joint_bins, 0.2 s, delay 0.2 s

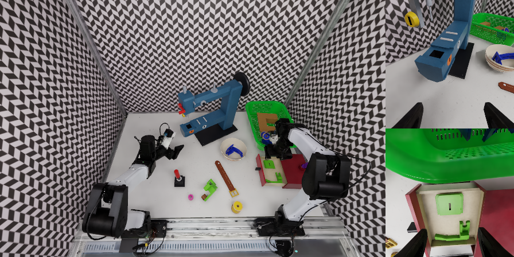R joints -6 96 72 -65 2 -2, 299 -344 102, 0 -5 -100, -7 -100 5, 70. L joints -8 77 34 20 32 15, 364 164 170, 69 -63 -35, -68 -74 -1, 74. Camera -120 72 884, 63 1 -78, -1 -100 -2

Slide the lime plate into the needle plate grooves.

128 128 129 127 128 128 197 128 128 128 128 128 128 210
